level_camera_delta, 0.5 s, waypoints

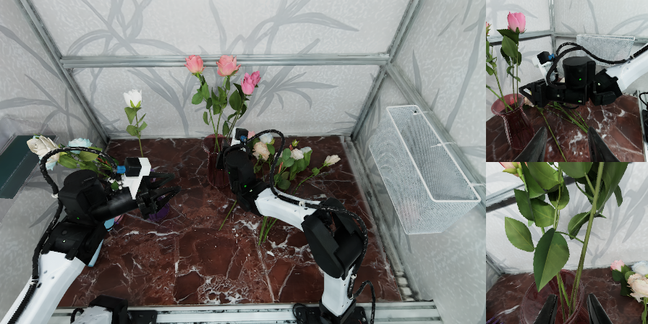R -49 627 587, -22 9 97, 94 29 18, 30. L -176 530 363, 87 10 48, 49 -1 -87, 41. Camera 882, 0 78 63, 100 0 0

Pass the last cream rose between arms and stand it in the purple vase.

R529490436492507504510 L500500500500500500501
